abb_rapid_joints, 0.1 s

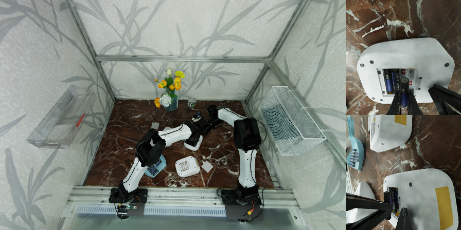R joints 13 128 96 -63 -45 -38, 365 -96 63, -22 67 -71, 67 -42 -61, 0. L joints -51 125 100 -45 -8 -114, 324 -72 60, 29 -17 -94, 84 -42 34, 10. Camera -131 60 892, 62 1 -78, 1 -100 0
T_ROB_R: MoveAbsJ [13.2,127.6,95.8,-63.1,-44.6,-37.5], vmax, fine, tool0;
T_ROB_R: g_MoveTo 0.0;
T_ROB_L: MoveAbsJ [-50.9,125.3,99.8,-45.2,-8.2,-114.0], vmax, fine, tool0;
T_ROB_L: g_MoveTo 9.5;

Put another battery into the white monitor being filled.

T_ROB_R: MoveAbsJ [13.3,128.6,95.8,-62.3,-41.7,-37.6], vmax, fine, tool0;
T_ROB_L: MoveAbsJ [-51.1,126.0,99.1,-43.8,-9.6,-114.7], vmax, fine, tool0;
T_ROB_L: g_MoveTo 5.6;
